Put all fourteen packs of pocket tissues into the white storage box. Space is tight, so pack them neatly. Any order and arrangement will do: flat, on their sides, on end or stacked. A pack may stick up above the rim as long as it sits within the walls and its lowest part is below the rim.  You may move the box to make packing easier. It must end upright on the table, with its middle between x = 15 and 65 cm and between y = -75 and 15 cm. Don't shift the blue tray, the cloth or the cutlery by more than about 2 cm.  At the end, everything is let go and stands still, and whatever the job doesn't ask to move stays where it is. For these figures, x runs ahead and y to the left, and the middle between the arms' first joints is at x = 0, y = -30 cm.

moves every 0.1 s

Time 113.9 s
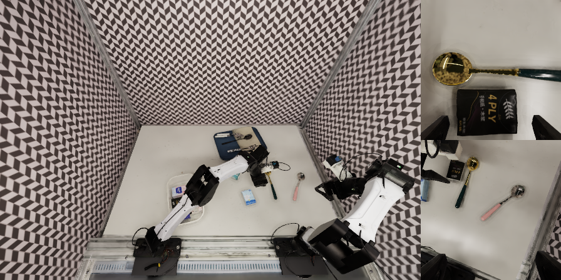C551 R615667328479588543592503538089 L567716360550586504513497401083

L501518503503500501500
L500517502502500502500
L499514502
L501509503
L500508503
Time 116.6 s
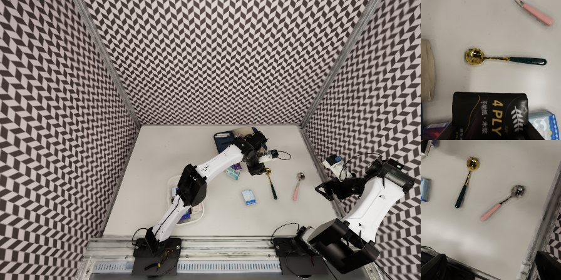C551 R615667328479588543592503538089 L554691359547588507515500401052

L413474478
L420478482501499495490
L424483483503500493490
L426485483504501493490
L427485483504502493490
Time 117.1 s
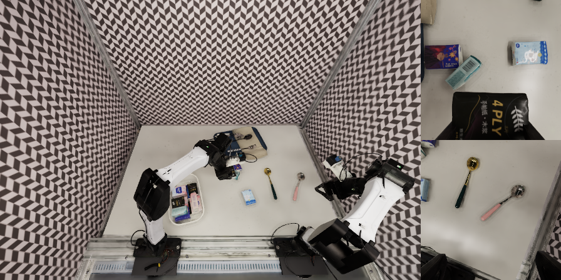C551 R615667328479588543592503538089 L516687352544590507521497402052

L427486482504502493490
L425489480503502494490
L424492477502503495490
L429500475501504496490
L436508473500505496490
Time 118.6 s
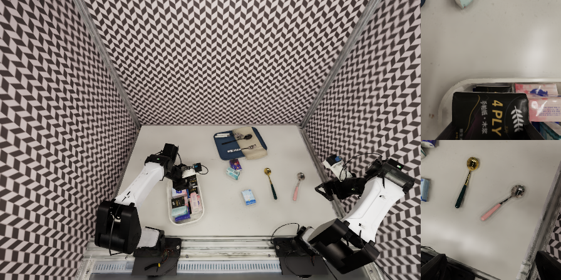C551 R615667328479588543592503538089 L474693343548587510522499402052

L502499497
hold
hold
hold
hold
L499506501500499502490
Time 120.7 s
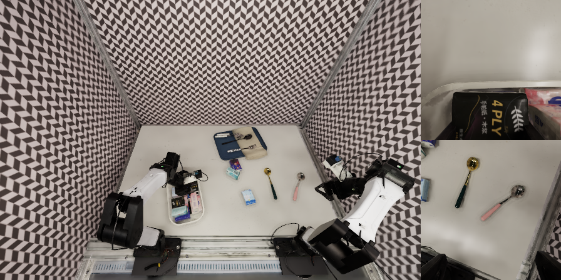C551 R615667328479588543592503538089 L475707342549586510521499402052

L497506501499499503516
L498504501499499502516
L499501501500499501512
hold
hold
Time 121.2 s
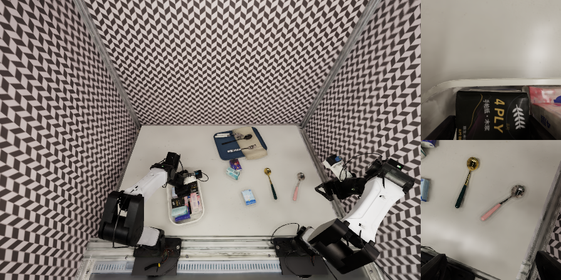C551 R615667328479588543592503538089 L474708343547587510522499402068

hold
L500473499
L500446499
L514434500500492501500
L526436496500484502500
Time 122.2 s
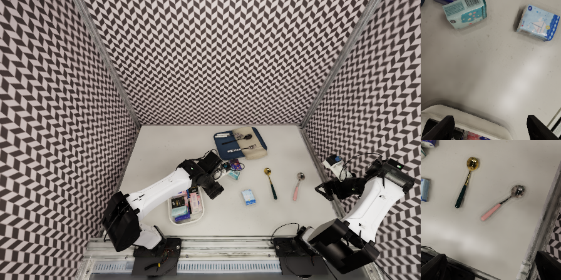C551 R615667328479588543592503538089 L506689336529594521563498422073

L580492508496419506500
L581495501495418505500
L580499496494418504500
L565516494494425502500
L548532491494434500500
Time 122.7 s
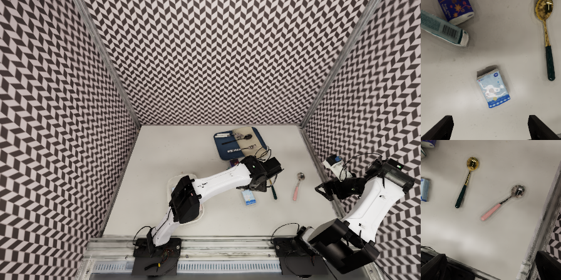C551 R615667328479588543592503538089 L546691338509596526599493493074

L513540490495453505500
L491535494496470509500
L485516499499483507500
L490502502501491504500
L493497503502495503500
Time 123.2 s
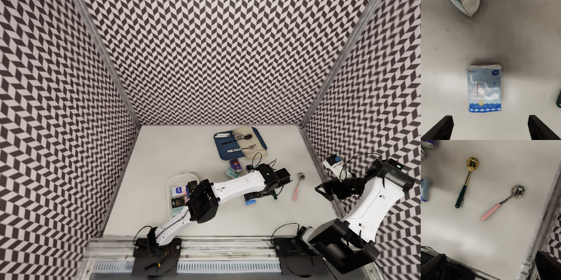C551 R615667328479588543592503538089 L548703334497598521597498524074

L493496504502498503500
L494496504502499503500
L493498504502499504500
L494498504502499503500
L495500503501500503500
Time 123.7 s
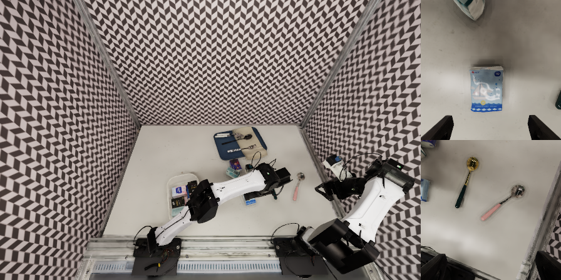C551 R615667328479588543592503538089 L547701335495597522597499526074

L496502502
L498502501
hold
hold
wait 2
L500518500
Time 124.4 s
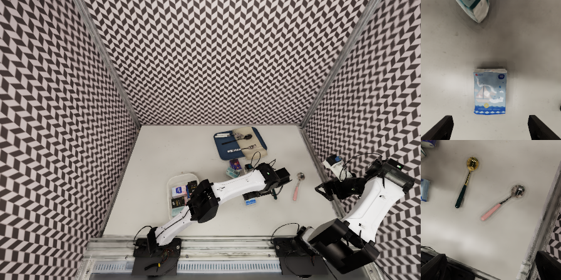C551 R615667328479588543592503538089 L546702335493597522597501526074

L499536500500499499500
L499543500
L505531503502499495500
L513515506504500492500
L512512505503500492500
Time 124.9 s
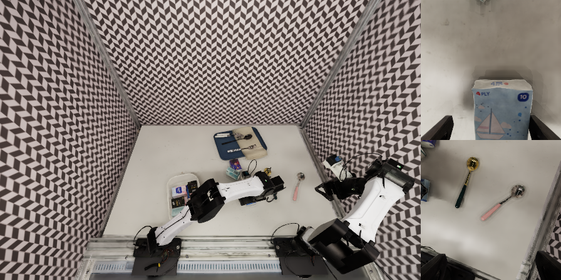C551 R615667328479588543592503538089 L544718334488597521596506526074

L509508504502500494500
L506506503502500495500
L505502502502500496500
L503501501501500497500
L503498501501500497500
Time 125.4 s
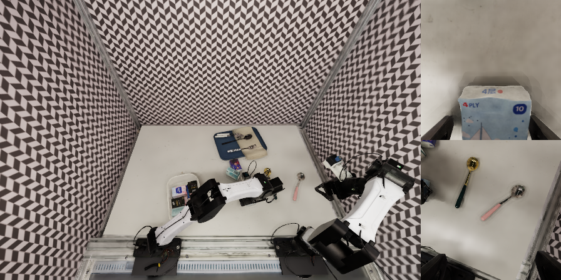C551 R615667328479588543592503538089 L545721335491597522596503526074

L503497501
L502497500
L501497500
L501497500
L501497500
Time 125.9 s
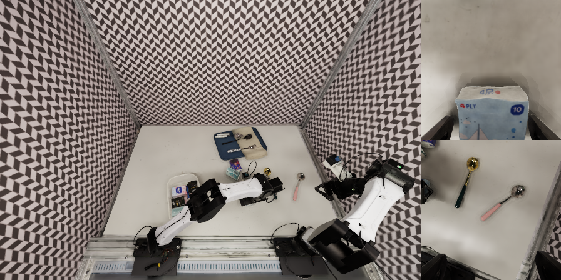C551 R615667328479588543592503538089 L546721335492597523596501526074

L501497500500500499460
L501497500500500499460
L500497500500500499478
L500497500500500500493
L500497500500500500494
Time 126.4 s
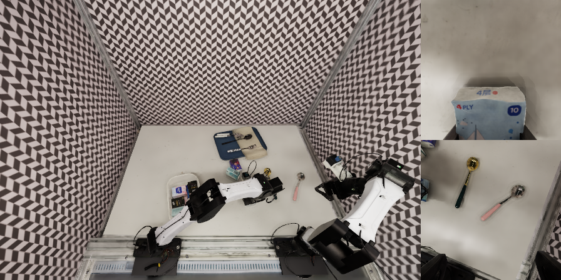C551 R615667328479588543592503538089 L546722336493597523596501526042

L500497500500500500494
L499468500
L499438500
L494419501500503499490
L486415500500506500490
L460432498499516503504
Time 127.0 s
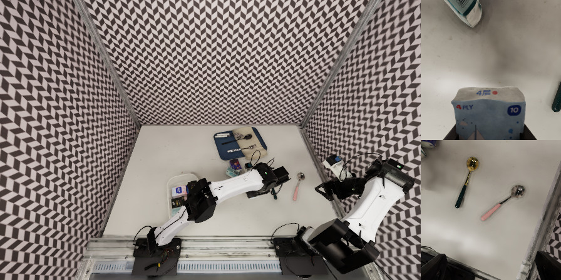C551 R615667328479588543592503538089 L546698337498597525597495523041

L446447499498524505500
L429467502498534506500
L428478506499541502490
L428492508499548500490
L435497510500552497504
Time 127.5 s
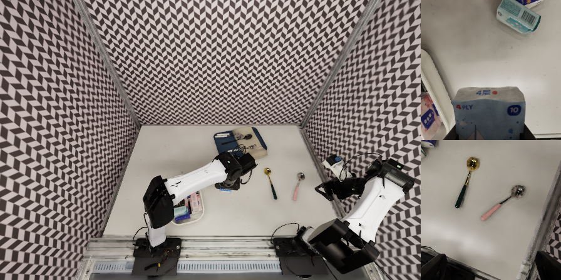C551 R615667328479588543592503538089 L511686338499598522599504486041

L440500512500556495500
L441500511501558495500
L441500511501559495500
L440500510501561495500
L439505509501562495500
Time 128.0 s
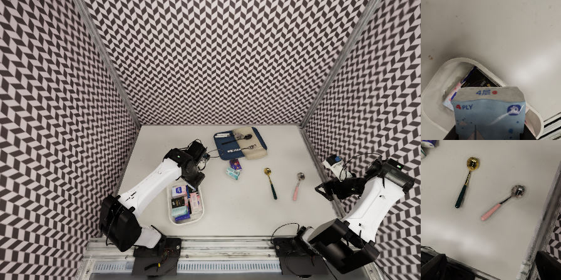C551 R615667328479588543592503538089 L477685342511598516577502436041

L438510506500563496500
L446524502500559496500
L454535500500555495500
L477540499500543495500
L498540502501531494500
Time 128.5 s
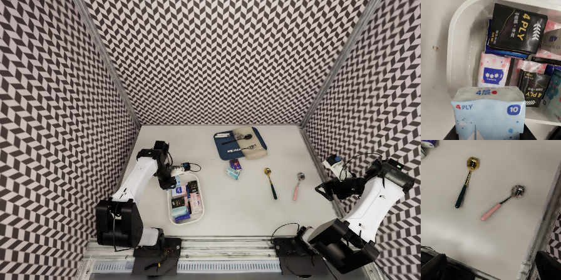C551 R615667328479588543592503538089 L452696341516599504535498407041

L512526506503520493500
L513513509503512493500
L512504510503507494500
L511503508502504494500
L511503507501503494500
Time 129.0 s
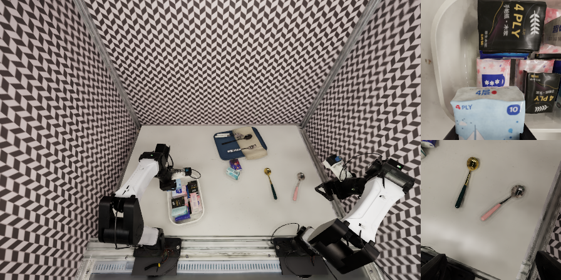C551 R615667328479588543592503538089 L453700342518598504524500403041

L510503506500502494500
L509503504500502496500
L506502503500501497500
L504500502
L502500500
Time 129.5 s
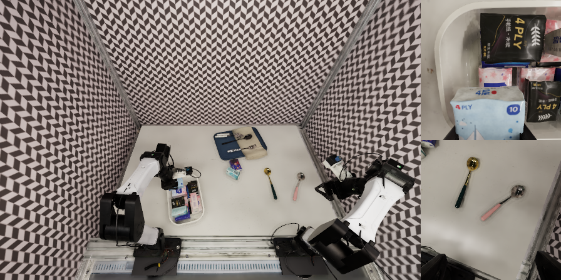C551 R615667328479588543592503538089 L455701343523597505522499403041

hold
hold
hold
L500509498499500503500
L500519498499500505500
L499526497498499505500
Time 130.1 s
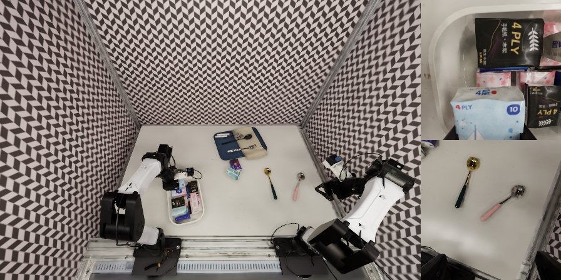C551 R615667328479588543592503538089 L457702343523597504520499402042

L495529499499498504500
L494524502501497504500
L494521504502497503500
L494515505502497503490
L494512504501497503490
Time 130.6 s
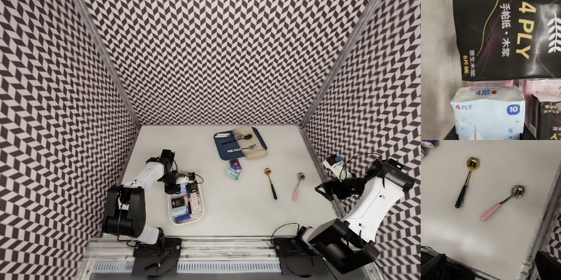C551 R615667328479588543592503538089 L457711342522598502520498402041

L494508503501497503504
L494507501500497503500
L494505500500497503500
L494504499500498503490
L494504499499498503490
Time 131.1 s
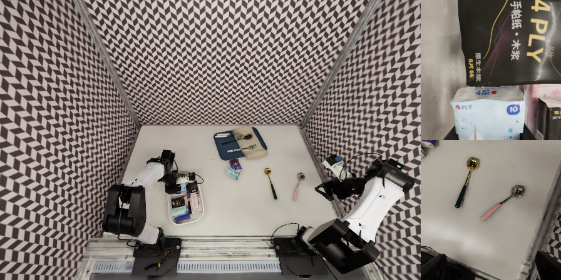C551 R615667328479588543592503538089 L457713343522598504520499402041

L494504498499497503504
L494503499499498503519
L496502499499498502518
L497501500500499501512
hold
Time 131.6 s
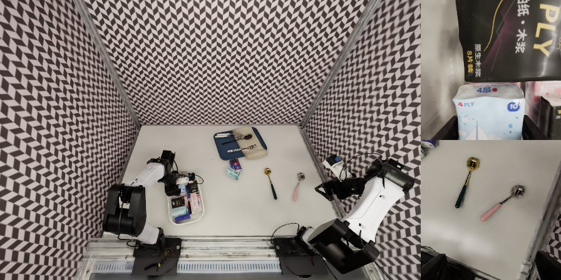C551 R615667328479588543592503538089 L456714343519598503521499402059

hold
hold
L502475500
L504450501
L519439507501494500500
L533440510501490499500
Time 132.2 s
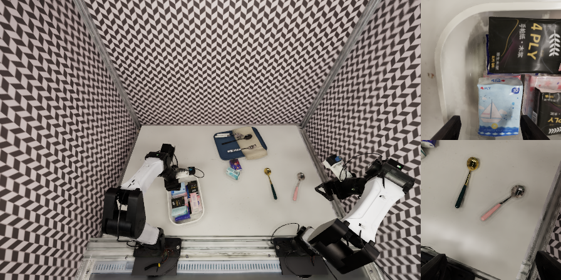C551 R615667328479588543592503538089 L459702347519598507524502403059

L554461508498483499509
L565477510496477499509
L573490517496471499510
L575494524498467499505
L576493530500465499508
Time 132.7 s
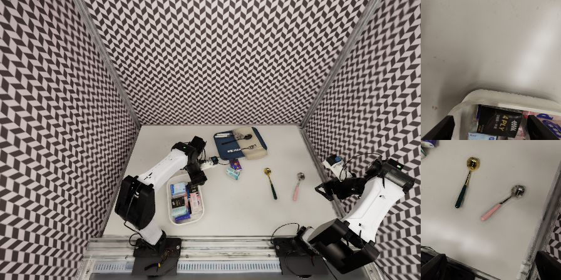C551 R615667328479588543592503538089 L487696351517598506544498410073

L577492534502464498506
L578491536504464498508
L577493534503465498506
L570499530503467499507
L561505525502470500500
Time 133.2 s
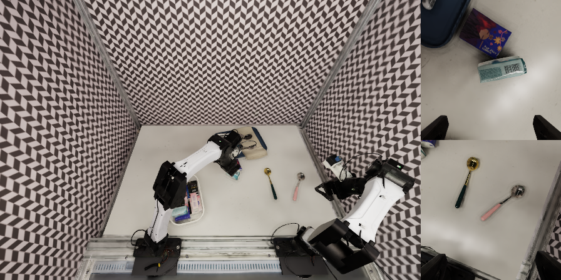C551 R615667328479588543592503538089 L519695364517597515571499429085

L537516515501477501500
L519523509500483501500
L504516505500489501500
L501507505502494501500
L501502506503497500500
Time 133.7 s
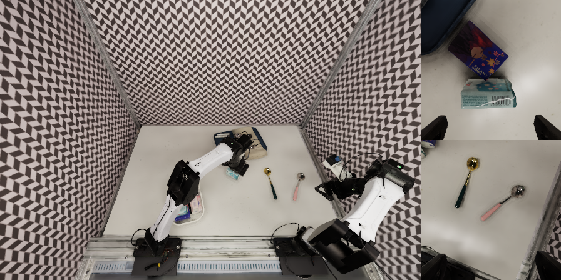C551 R615667328479588543592503538089 L529702366513598517583499444086

L501501505502498500500
L501501505
L501500505
L501500504
L502500504
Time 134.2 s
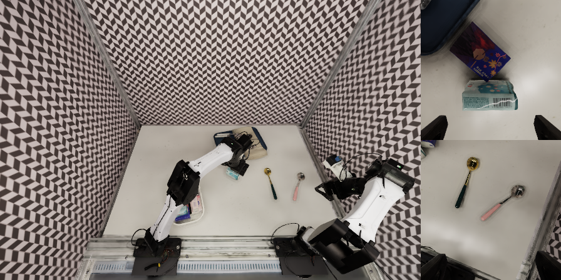C551 R615667328479588543592503538089 L529702367512598518584499446086

L502500503
L501499502
L501498501
L502496501
L501496501
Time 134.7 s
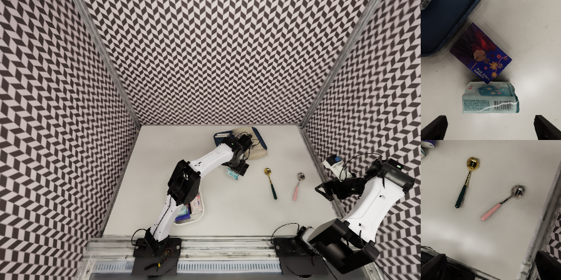C551 R615667328479588543592503538089 L529703368512598518584500446086

L501496501
L500498500
hold
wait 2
L499510499
L498521499500501500500
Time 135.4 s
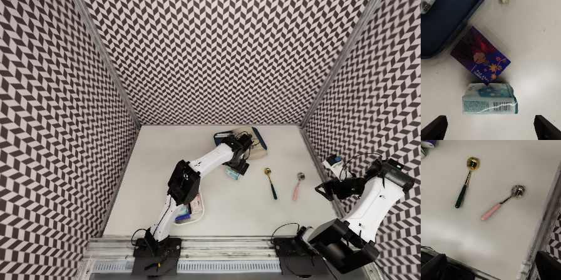C551 R615667328479588543592503538089 L529703368513597519584499446086

L498530499
L499532499
L502525501
L502523501
L501521500
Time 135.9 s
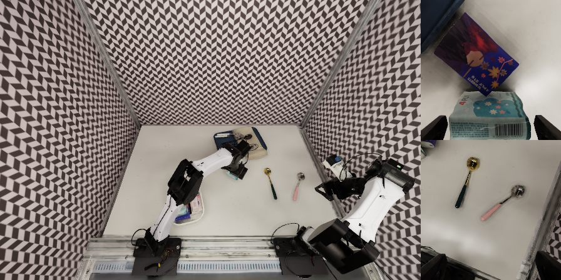C551 R615667328479588543592503538089 L529712367513597519584499446086

L500519500
L500515499
L499513498
L498513497
L497513496498501502500
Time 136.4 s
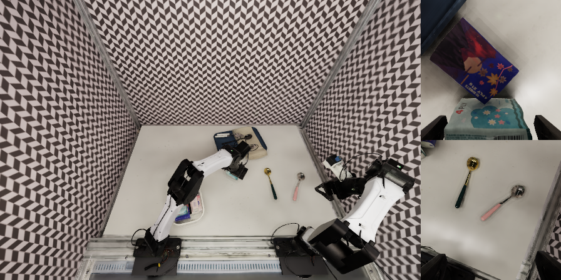C551 R615667328479588543592503538089 L530714368514597520584499446086

L496513496498501503500
L497511496498501503500
L498507497
L498502499
L499499500
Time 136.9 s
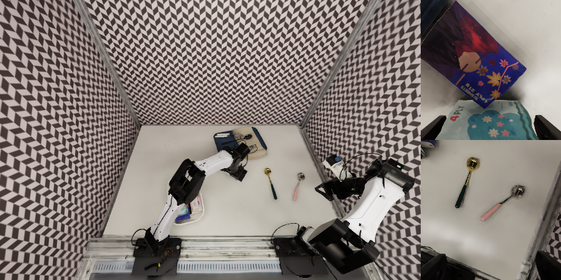C551 R615667328479588543592503538089 L529717367512598518584500445086

L499498500
L500498500501500500469
L500498500500500500469
L500498500500500500483
L500498500500500500493
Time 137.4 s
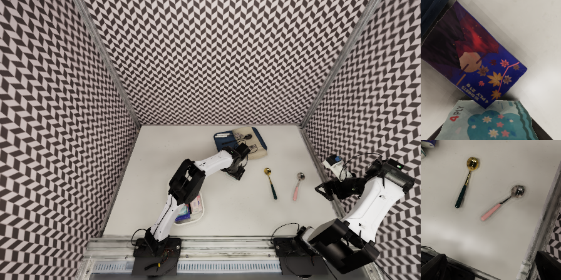C551 R615667328479588543592503538089 L529717368512598518584500445063

L500498500500500500493
L500498500500500500493
L499468500
L498437499
L490420498501496499490
L479418493501493499490
L451437480499486500490
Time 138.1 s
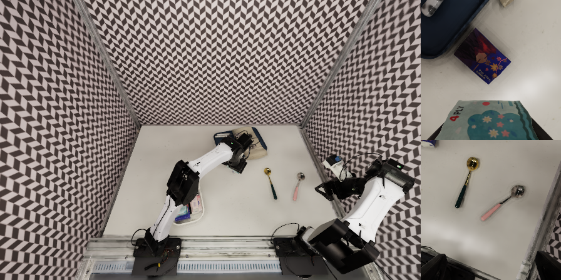C551 R615667328479588543592503538089 L527698367512597520585500447063

L431450475499480501490
L415466472500474500490
L412477474501470499490
L414487475502469498490
L418491479504468497490
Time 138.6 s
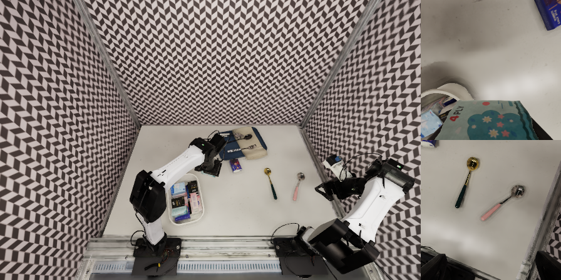C551 R615667328479588543592503538089 L496689356503598518596502472063

L419492480505469497490
L419492480506469497490
L424498481505471498490
L430505482505473499490
L452517488504481499490
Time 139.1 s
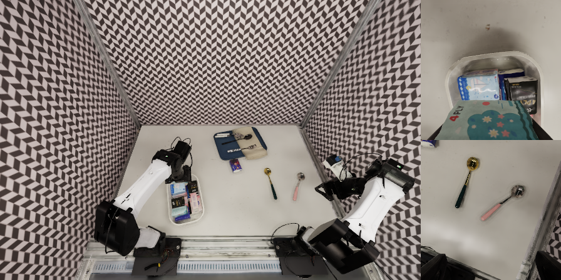C551 R615667328479588543592503538089 L459690345495598520599502514063

L471526494503488499490
L490518502504494499490
L499508507505497498490
L502498509506498498490
L501497507505498498490
